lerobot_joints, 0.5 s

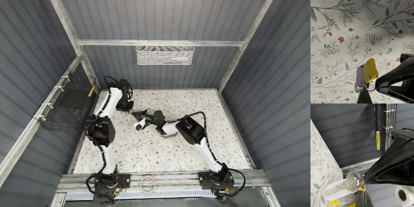R joints 46 142 84 67 -29 -74, 380 202 146, 27 95 15, 16 -20 97, 1. L joints -9 114 112 -85 5 2, 383 233 166, 3 -9 -99, -18 -98 9, 1. Camera -119 67 876, 63 -2 -78, -3 -100 1
{"right_j1.pos": 46.0, "right_j2.pos": 142.0, "right_j3.pos": 84.5, "right_j4.pos": 67.1, "right_j5.pos": -28.5, "right_j6.pos": -73.6, "right_grip.pos": 1, "left_j1.pos": -8.6, "left_j2.pos": 114.2, "left_j3.pos": 111.8, "left_j4.pos": -84.5, "left_j5.pos": 5.2, "left_j6.pos": 1.8, "left_grip.pos": 2}

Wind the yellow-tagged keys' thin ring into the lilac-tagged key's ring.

{"right_j1.pos": 44.9, "right_j2.pos": 136.7, "right_j3.pos": 85.8, "right_j4.pos": 48.4, "right_j5.pos": -33.5, "right_j6.pos": -72.1, "right_grip.pos": 0, "left_j1.pos": -8.6, "left_j2.pos": 113.8, "left_j3.pos": 111.3, "left_j4.pos": -83.4, "left_j5.pos": 6.0, "left_j6.pos": 2.4, "left_grip.pos": 0}
